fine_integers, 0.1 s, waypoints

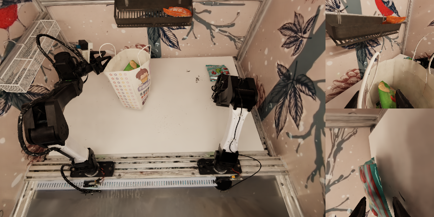R 536 -416 39, 92 -26 -29, -27 8 -96, 38. L 454 223 308, 67 -74 -2, -74 -67 2, 45. Camera -182 -43 855, 52 0 -85, -2 -100 -2
53592,-41643,3887,-12418,16524,-12246,3829,45419,22252,30764,17447,-7516,17023,4522

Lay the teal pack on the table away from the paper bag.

50679,-40658,4193,-12420,16638,-12220,3838,43117,24262,31032,17317,-7614,16990,4570
